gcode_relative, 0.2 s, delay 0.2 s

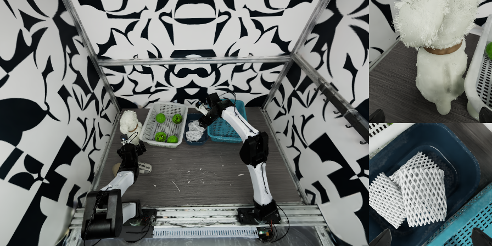R 502 -70 150, 37 27 -89, 70 -71 8, 86. L 352 368 125, 87 29 -39, 36 -93 10, 92. Camera -127 63 907, 63 0 -78, -1 -100 0

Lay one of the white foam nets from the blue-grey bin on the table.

T1 G91 G1 X-0.5 Y0.2 Z-0.4 A-0.2 B0.0 C-0.1 S85.5
